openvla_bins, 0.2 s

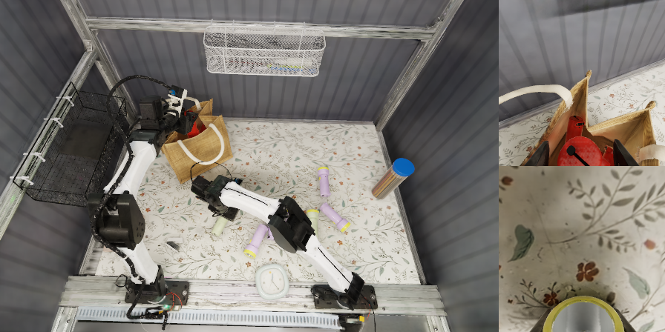R -82 176 1013, 8 39 92, 90 38 -24, 45. L -214 -186 937, 40 -46 79, 89 38 -24, 50. Camera 968, 0 -53 -85

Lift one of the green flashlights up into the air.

128 128 128 128 128 127 0 128 128 128 128 127 128 145
